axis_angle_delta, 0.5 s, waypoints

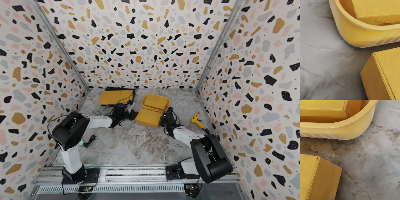R 339 -232 61, 69 4 -73, -16 -97 -20, 51. L 419 5 60, 60 -58 -54, -58 -79 20, 52. Camera -62 -91 791, 64 -3 -77, -3 -100 2

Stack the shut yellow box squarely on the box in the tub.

right position: 0.4 1.0 3.6; rotation: 0.64 -0.08 0.76 3.1; gripper: 5.2
left position: -0.1 -0.8 3.5; rotation: -0.46 0.07 -0.88 1.9
